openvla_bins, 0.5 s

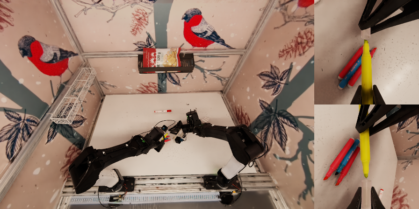R 93 182 872, -85 24 47, -43 -83 -35, 14. L 20 239 822, 38 18 91, 76 50 -42, 14. Camera 881, -1 -64 -77

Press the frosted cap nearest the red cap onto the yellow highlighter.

115 139 119 127 122 121 0 129 126 127 130 130 128 0
